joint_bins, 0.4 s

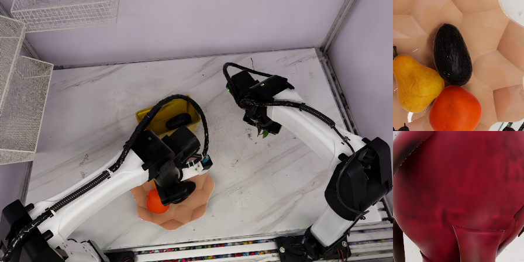R joints 26 102 88 -71 29 60, 342 -216 161, 28 -40 -87, -59 -79 17, 38. L joints -52 89 77 -73 2 22, 176 79 147, 1 -6 -100, -96 -29 1, 67. Camera -40 24 869, 46 -3 -89, -8 -100 -1

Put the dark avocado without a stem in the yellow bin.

128 128 128 128 128 128 73 124 145 106 160 124 123 188
